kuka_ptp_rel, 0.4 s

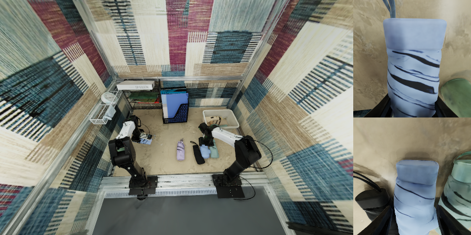R joints 26 95 61 -55 0 28, 255 -182 47, 0 0 -100, -4 -100 0, 68. L joints 11 97 75 -66 0 112, 301 364 93, -1 0 -100, -98 18 1, 48. Camera -112 59 889, 63 -1 -78, -2 -100 -1

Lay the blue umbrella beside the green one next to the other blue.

R: PTP_REL {A1 -0.32, A2 1.36, A3 -0.51, A4 1.87, A5 0.00, A6 -0.34}
R: GRIP(67.8)
L: GRIP(33.6)
